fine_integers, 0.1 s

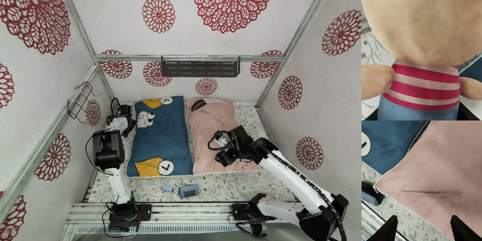R 221 -149 201, 34 29 -89, 64 -77 0, 71. L 470 409 79, 40 28 -87, 85 -46 25, 73. Camera -127 64 892, 64 -1 -77, -1 -100 1
22096,-14910,20149,-27330,-9919,-6515,7119,47016,40897,7857,-25469,-16180,-7939,7271

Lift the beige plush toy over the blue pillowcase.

22118,-14889,20166,-27324,-9919,-6522,7160,47424,40953,10114,-25343,-16292,-8530,6586
